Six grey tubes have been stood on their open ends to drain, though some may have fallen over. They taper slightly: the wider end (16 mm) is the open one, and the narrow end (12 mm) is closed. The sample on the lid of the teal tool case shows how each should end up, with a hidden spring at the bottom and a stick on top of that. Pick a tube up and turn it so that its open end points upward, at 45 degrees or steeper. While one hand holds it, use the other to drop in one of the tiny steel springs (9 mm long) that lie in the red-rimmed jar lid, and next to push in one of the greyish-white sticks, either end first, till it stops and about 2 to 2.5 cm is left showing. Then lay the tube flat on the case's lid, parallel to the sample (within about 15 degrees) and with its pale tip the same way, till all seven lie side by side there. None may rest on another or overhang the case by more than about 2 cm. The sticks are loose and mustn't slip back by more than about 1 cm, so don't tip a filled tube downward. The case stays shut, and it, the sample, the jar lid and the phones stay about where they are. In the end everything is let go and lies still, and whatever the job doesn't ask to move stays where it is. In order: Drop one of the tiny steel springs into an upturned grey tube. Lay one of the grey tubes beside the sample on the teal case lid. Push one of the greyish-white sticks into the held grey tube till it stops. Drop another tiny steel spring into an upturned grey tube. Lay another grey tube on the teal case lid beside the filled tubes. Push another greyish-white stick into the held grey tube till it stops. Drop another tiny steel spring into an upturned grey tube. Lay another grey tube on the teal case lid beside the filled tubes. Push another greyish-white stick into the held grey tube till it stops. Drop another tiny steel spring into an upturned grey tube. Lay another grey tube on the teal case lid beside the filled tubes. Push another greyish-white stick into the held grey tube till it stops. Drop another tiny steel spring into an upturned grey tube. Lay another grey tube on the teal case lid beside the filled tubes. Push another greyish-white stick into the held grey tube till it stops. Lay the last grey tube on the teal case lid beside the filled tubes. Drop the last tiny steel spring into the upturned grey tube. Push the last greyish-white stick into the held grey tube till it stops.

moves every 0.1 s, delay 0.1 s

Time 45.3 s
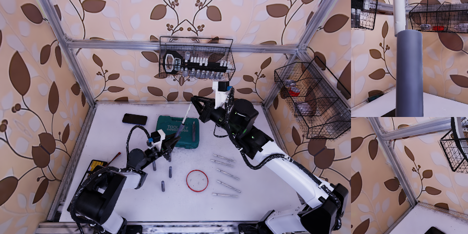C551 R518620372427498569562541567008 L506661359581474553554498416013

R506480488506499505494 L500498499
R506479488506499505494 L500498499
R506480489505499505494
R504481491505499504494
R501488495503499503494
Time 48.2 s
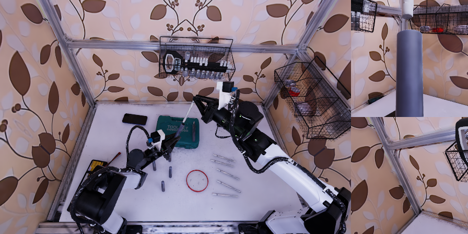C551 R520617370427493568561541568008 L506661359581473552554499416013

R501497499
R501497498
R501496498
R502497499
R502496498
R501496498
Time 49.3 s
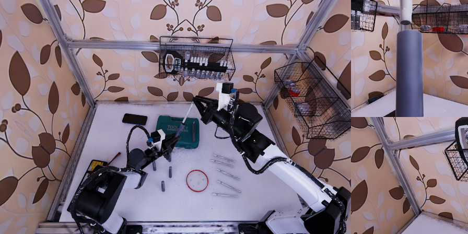C551 R520617370428492568560540569008 L506661359581473552554499416013

R501498499
hold
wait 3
R500502500
R500504500
R499507501499500499494
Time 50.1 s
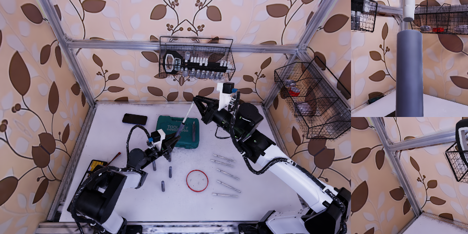C551 R520617370428491568560540569008 L506661359581473552554499416013

R499509501498500498494
R499507501
R499509501
R499512502
R499511502498500498494
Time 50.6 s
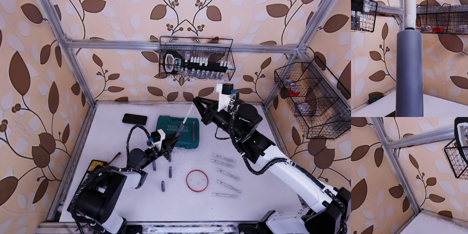C551 R520619370427493568561541568008 L506661359581473552554499416013

R500505501
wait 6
R496510498
R492520496
R488531493
R486535492
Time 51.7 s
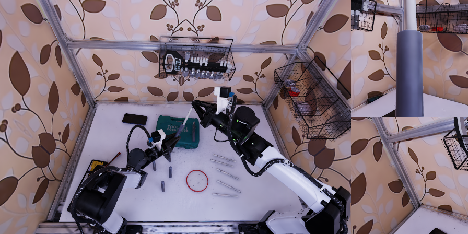C551 R519624369426495568560541569008 L506661359581473552554499416013

R489530494
R495515498502503501494
R496511499502503502494
R495511499502503501494 L499498500
R495513499502502501494
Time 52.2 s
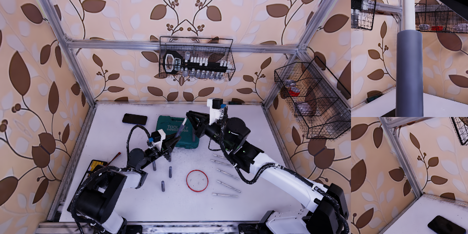C551 R515634366426496567560541569008 L506661359581473552554499416013

R495512499502502501494
R495512500
R494513500
R494514500
R493515500
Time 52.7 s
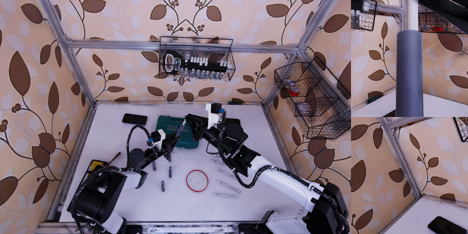C551 R514637364427494568560541569008 L506661359581473552554499416013

R493515501
R493514501499501499514
R493514502499500498512
R493514502499500498509
R495512503
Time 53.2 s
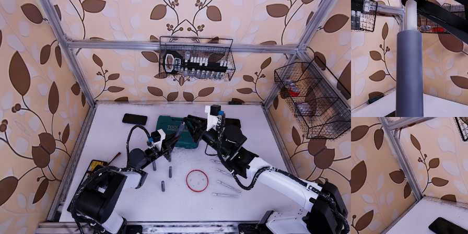C551 R513638364427493568560541569019 L506661359581473553554499416013

R496511503
R496511503
R496510503
R497510502
R498509501
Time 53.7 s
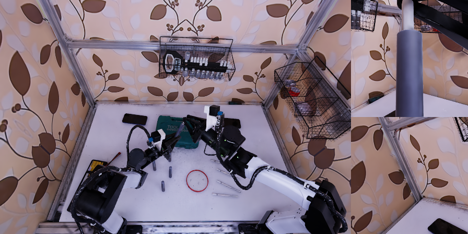C551 R512639364427492568560540569019 L506661359581473553554499416013

R498508500
R498507500
hold
R502496500
R502495500
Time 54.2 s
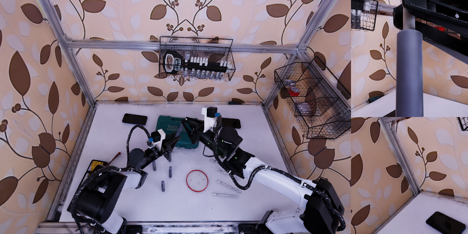C551 R511642364427495568561540568019 L506661359581473553554499416013

R502494500
R502494500
R502494500
R502494500
R502494499
R501494499
R501494499
R501494499
R501494499
R501495499
R501496499
R500497500
hold
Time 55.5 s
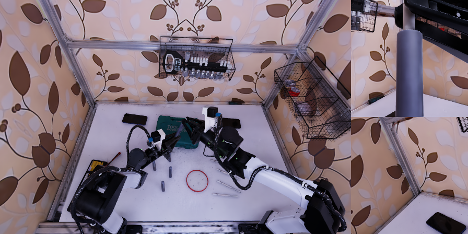C551 R512641364427495568561540568019 L506661359581473553554499416013

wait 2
R506496497500500500508 L499507501
R512494493500500500508 L498512502498499501490
R523497484495501498508 L503520512492495504490
R532504478489503495500 L510528523486491508490
R525514483488502494500 L509526524486491507490
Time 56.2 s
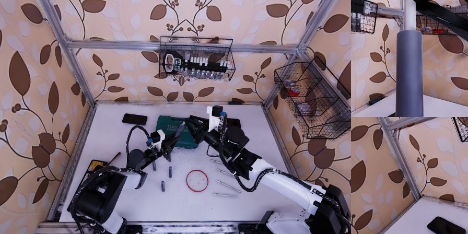C551 R515637362427493568561540568027 L506661359580472553555500416013

R522534483482503491500 L510524529485489508490
R520553485477504487500 L508523532484487509490
R517557486476504487500 L507521529486488509490
R519558484476505487500 L507522528485487510490
R518560482476505487500 L506523529484486511490
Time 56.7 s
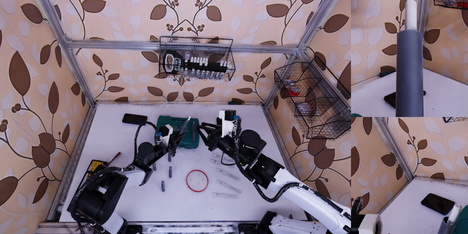C551 R526637353430507571565545561029 L510668367576490564563490423013

R514559484477505487500 L505519526486487509490
R511564485477505487500 L505519525486487510490
R508567487476506486500 L504523525484486511490
R507563489478506487500 L504522523485488510490
R506564489478506487496 L504524523484487511490
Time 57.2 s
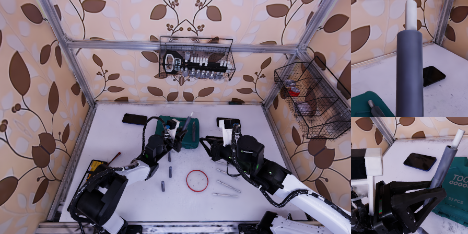C551 R530651347435531569573549547029 L514672375567507574574486434013

R505567491478507486500 L503530523482486512490
R504564492480506487500 L503531521483487511490
R504567491478506486500 L503533520482487511490
R505566490478507485500 L502535520481486512490
R505558491480506487500 L502531517483487511490
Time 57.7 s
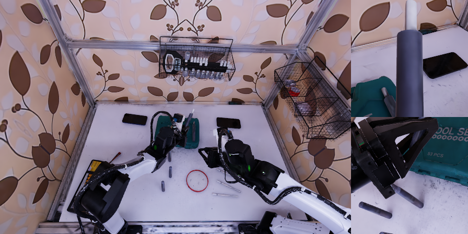C551 R531667343443553563581548534026 L517676381556524579583484446013

R506558491479506486500 L501531517483486512490
R507556490479507486500 L500534516481485513490
R506546492483506488500 L499531514484487511490
R506546490481506487500 L499533513483486512490
R507545490480506486495 L497536512481485514490
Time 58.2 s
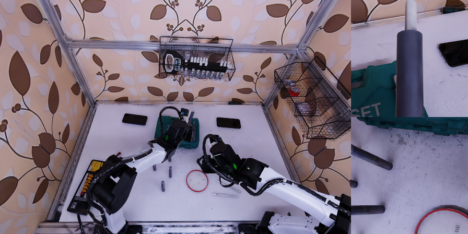C551 R532685340456574551590540519026 L520681387543542580590485459013

R505536492484505489500 L499537515479483515490
R506527492489503492500 L498539512478482516490
R506516492493502496500 L494543508477481517490
R504510494495501497500 L491546505477481518490
R503510495496501497500 L488549500480484517490
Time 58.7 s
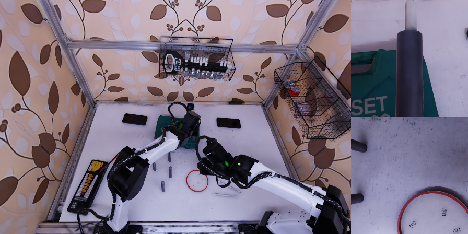C551 R533693339465583543593534511021 L523686394527559576596489475013

R503509496496501497500 L485549496484487514490
R502508497497501498500 L484546494488490512490
R501507498 L488537496492493509490
R500504499 L492528499496495507490
R500503499 L494523500498496505490
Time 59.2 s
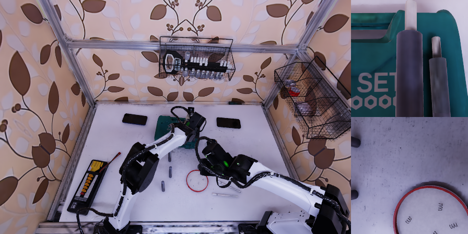C551 R533694338466585541594533509021 L522699394510574567599497489013

R500502499 L495522500498497505490
L495525500498497505490
L495528500498497505490
L495531499498497505490
L495528499498498505490
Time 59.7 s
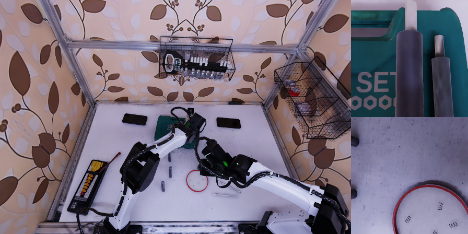C551 R533695338467585540594533509021 L522700394509574567599497490013

L495524499498498505490
L495520500498498505490
L495519500498498505490
L495519500498498505490
L495519500498498505490
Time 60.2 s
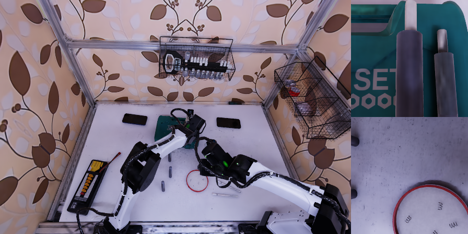C551 R533695338467585540594533509021 L521702394509574567599497490013

L496517500498498504490
L497510499499498503490
L498503499
hold
hold
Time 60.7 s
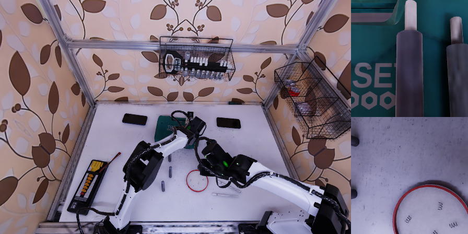C551 R533695338467585540594533509021 L521707394505575566600501492013

hold
hold
hold
hold
hold
hold
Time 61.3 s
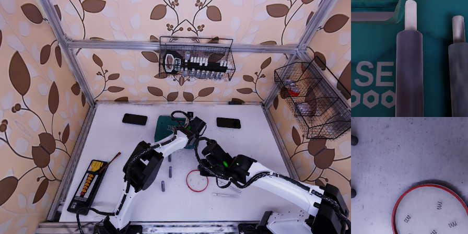C551 R534695337467585540594532509021 L520707394504575566600501492013

hold
L503499501
L506500501
L508500501
L508500502
L506500503
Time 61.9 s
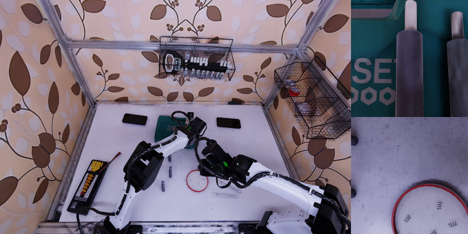C551 R534695337467585540594532509021 L521708393504576565600501492013

L503499503
L503499503
L503499503
L502499503
L501500502
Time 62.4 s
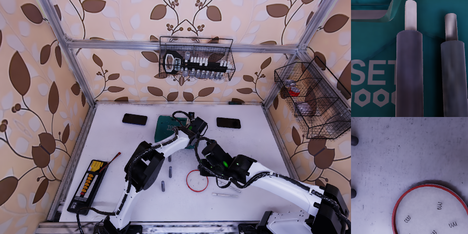C551 R534695338467585540594532509021 L522708393504576565600501492013

hold
hold
hold
L500500500500501500514
L500500500500501500509
R500506500497500498500 L500493500500500500507
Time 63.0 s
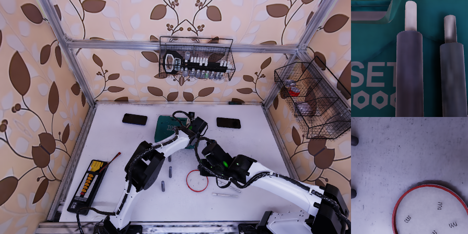C551 R533695338467585540594532509021 L522708394504575565600501492018

R499512500493501495500 L500485500
R498521499488502492500 L497471498498499498500
R498525499484502490500 L492462495496498497500
R499515499488502493500 L491468493495498497500
R500515497486502492500 L484475484490495493504
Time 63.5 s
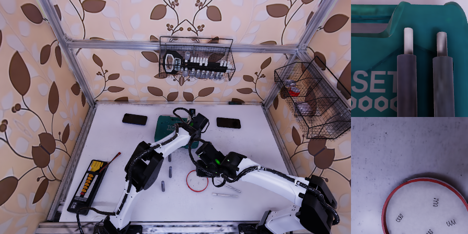C551 R532703337474592531597525505021 L523702394504576565600500493022

R502517497485503491500 L475480479485491489500
R501521498483504489500 L469478472482488485505
R504524496482504488500 L468474469481486482500
R505515494487503492500 L471474463481485481500
R506505495492502495500 L473479457479485482500
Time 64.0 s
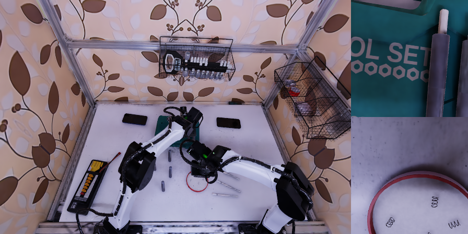C551 R531712337486598515599515500021 L515696389506584553599488507027

R506498496495502497500 L474486453477485483506
R505496499497501498500 L474490451476485483506
R504496500497501498500 L473492450476485483506
R504496501 L474490449476485483500
R503497501 L476490450477485483500
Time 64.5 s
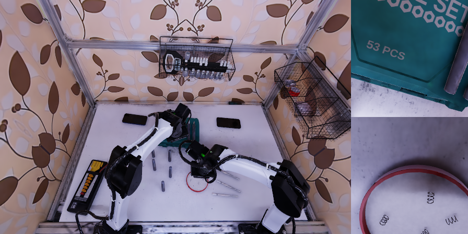C551 R531712336488599512599513498021 L505692376515592535592474530033

R503500499 L478491450477485482500
R503502498 L479495449476485482505
R501502499 L480497450476485482505
L482499451476485482506
L484500451476485482500
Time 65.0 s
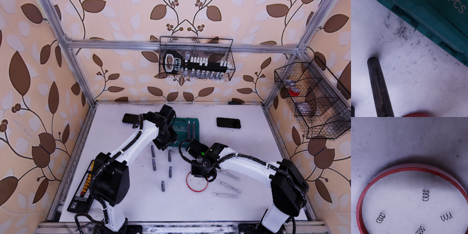C551 R532712336490599510599511497021 L496691363526595517578469554039

L485500451477485482505
L486500451477484482500
L487500452478484482500
L487500452478484481500
L488502453477484481500
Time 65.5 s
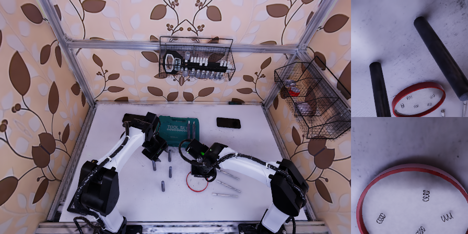C551 R532712336489599510599511497021 L489694349541591502559472576044

L488503454477484481500
L489505456478484481500
L490506457479484481500
L496501467484489484500
L499500474487490485500
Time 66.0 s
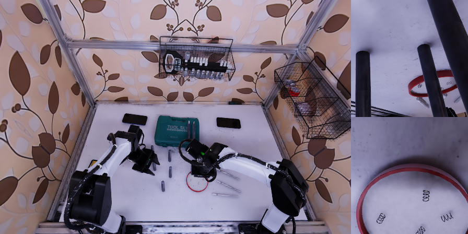C551 R532712336489599510599511497021 L481700335556582491537484591044

L500500478488490486500
L497504476487490487500
L498501479489491488500
L500499482491492489500
L501498484493493489500
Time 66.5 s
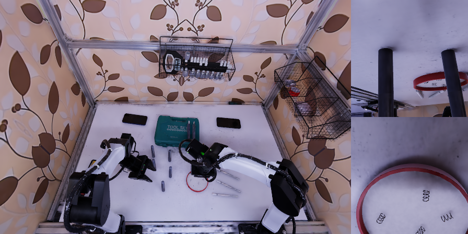C551 R532712336489599510599511497021 L478704330565575489526492596044

L501498484493494490500
L501497484493494490500
L502497485493494491500
L502498484493494491500
L503497485494496491500
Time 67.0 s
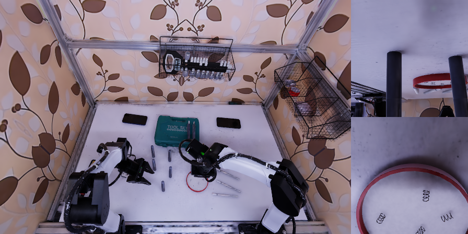C551 R532712336489599510599511497021 L477706328569572489519497598044

L504495487495497492500
L505493489496498493500
L505494489496498493500
L505494489496498494500
L504494489496498494500
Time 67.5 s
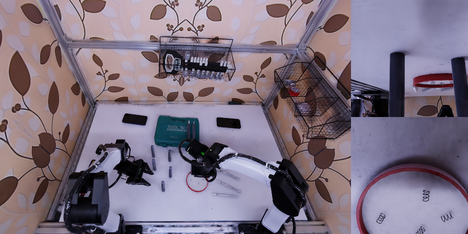C551 R532712336489599510599511497021 L477706327571570489517498599044

L504494490496498495500
L503494493497499496500
L502495494498499498500
L501497496
L500499498
